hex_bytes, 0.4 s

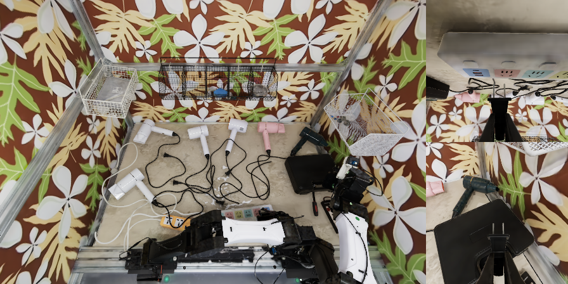R 508 698 381, 40 50 77, 89 -1 -45, 13. L 210 793 259, -6 71 70, -99 3 -12, 13. Camera 887, 0 78 62, 100 0 0

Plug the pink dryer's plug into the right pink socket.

800800800800800800FFF80580780380C80A80AFFF
